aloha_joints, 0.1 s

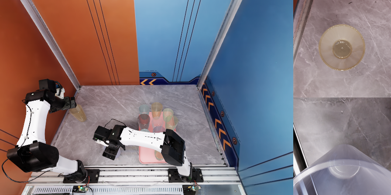R joints 73 111 96 -57 -1 0, 125 116 120, 8 29 -95, 96 -28 0, 93. L joints 16 87 94 -71 -1 0, 334 405 252, 44 13 -89, 28 -96 -1, 93. Camera -127 -87 880, 64 1 -77, -1 -100 -1
[0.282, 1.514, 1.640, -1.234, -0.010, 0.007, 0.99, 1.282, 1.935, 1.671, -1.002, -0.010, -0.007, 0.99]

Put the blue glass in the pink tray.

[0.282, 1.514, 1.640, -1.235, -0.010, 0.007, 1.00, 1.283, 1.948, 1.698, -0.994, 0.004, -0.001, 1.00]
